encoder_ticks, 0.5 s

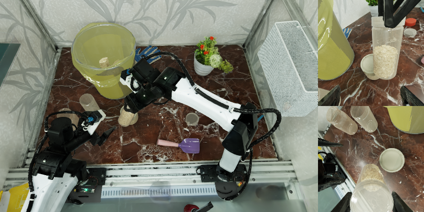R joints 54 102 99 -57 -16 16, 228 76 222, 7 56 -83, 68 -64 -37, 56. L joints -13 16 23 -33 25 23, 183 182 177, 67 -61 -41, -72 -67 -18, 82. Camera -127 -12 887, 46 -2 -89, -3 -100 1
2660,3206,3177,1401,1862,2228,56,1902,2235,2305,1674,2336,2315,82

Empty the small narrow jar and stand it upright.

2649,3236,3217,1438,1824,2221,15,1887,2211,2294,1718,2330,2284,82
